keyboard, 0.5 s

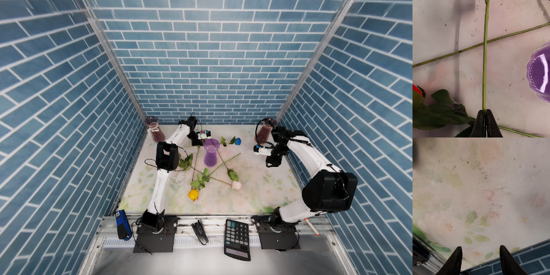R 380 651 350, -1 100 0, 49 0 87, 43. L -26 744 549, 51 86 2, 8 -3 -100, 4. Camera 803, 1 77 64, 100 -1 0

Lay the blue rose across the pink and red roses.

L> d3 f17 s1 e1 x3
